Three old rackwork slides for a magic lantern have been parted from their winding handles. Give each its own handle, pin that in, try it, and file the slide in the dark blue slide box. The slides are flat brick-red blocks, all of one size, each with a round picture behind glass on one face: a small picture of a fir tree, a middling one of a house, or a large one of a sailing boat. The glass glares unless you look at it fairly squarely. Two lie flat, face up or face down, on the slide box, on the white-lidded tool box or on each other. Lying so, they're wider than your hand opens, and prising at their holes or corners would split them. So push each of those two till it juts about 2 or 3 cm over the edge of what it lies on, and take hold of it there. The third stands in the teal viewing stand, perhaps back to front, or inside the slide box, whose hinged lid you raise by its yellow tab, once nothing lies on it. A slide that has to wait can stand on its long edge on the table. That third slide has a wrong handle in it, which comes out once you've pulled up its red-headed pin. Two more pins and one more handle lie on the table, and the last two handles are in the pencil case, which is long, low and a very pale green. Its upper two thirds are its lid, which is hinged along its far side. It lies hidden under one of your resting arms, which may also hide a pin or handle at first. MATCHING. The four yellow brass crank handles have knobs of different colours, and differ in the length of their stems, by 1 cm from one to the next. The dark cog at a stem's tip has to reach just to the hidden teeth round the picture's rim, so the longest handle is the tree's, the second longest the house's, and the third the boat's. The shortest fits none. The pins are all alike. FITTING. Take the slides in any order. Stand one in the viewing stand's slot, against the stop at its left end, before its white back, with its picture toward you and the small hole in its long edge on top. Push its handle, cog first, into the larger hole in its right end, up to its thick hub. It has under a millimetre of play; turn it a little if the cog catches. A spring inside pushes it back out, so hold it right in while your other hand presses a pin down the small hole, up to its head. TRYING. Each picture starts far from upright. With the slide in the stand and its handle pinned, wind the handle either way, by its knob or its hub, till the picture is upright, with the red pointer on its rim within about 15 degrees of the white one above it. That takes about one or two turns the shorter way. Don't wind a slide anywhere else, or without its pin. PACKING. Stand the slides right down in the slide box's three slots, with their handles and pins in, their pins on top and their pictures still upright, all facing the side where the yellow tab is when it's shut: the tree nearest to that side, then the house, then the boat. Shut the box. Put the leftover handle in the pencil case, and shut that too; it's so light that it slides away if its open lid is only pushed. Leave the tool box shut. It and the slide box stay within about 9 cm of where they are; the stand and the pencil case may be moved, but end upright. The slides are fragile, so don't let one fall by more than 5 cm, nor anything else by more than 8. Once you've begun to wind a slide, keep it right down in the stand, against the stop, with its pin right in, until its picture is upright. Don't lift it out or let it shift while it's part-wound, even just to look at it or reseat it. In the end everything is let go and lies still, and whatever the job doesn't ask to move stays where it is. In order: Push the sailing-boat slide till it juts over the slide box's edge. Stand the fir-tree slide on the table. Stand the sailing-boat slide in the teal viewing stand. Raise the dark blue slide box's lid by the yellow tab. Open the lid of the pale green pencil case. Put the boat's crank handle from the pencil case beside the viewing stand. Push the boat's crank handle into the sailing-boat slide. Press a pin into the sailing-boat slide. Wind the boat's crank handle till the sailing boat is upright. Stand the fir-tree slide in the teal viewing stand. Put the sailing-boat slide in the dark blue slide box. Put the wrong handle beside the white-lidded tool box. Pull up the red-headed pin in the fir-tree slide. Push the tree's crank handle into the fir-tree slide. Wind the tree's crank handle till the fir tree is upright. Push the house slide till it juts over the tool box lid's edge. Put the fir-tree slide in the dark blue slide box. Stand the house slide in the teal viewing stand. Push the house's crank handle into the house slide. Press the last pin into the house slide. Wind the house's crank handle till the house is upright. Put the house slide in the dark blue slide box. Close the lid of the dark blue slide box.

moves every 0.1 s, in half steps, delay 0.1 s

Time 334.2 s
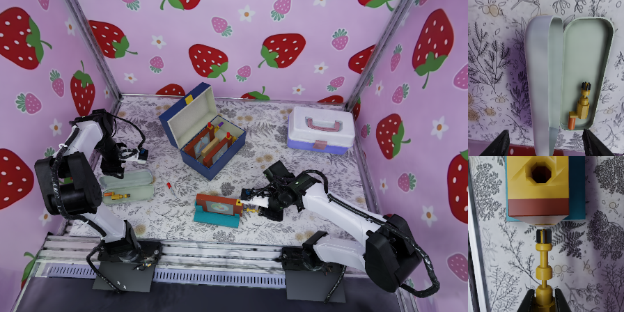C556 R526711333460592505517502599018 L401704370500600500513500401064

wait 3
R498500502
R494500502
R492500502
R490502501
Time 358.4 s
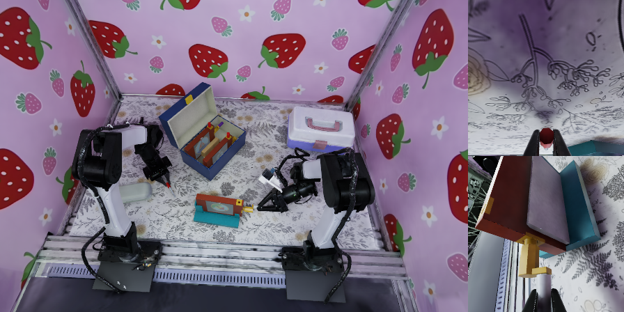C556 R525712336412540473512573568012 L439723367528592471584491554012

R481480511509504512500 L525440487525518483490
R483478511509504516500 L535438478529526477490
R483474511509504516500 L540440468531530472490
R485476511509504516500 L544440468533534470490
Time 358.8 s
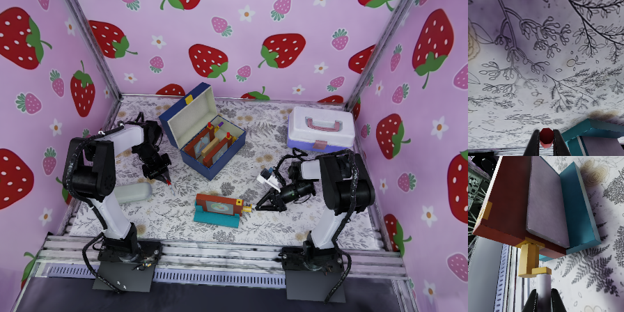C556 R523712337412540474512572568012 L442715365530593479588481544012

R484476509507504516500 L544440468534536468490
R484476509507504516500 L547440472534536466490
R484476509507504514500 L547442474534538466490
R484476509507504516500 L549444473534538466490
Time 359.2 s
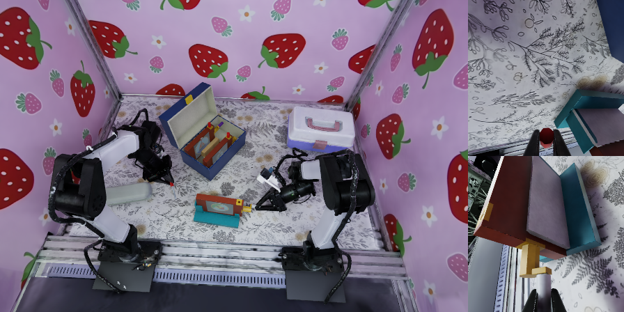C556 R523712337412540474512572569012 L447707360538591487591465524012

R485476511507504516500 L549444471536540468490
R485476511507502516500 L551446471536540468490
R485476511509502516500 L551446471536542468490
R485476511507502516500 L551448473536542466490
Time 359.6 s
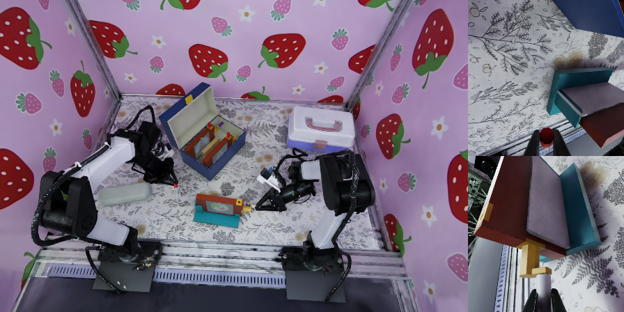C556 R523712337412540474512572569012 L453699355547588492588453500012

R487476511507504516500 L549450475536542466490
R487478511507504514500 L551450475536542466490
R487478511507502514500 L553448477538542466490
R487478511507502516500 L555448479538542466490
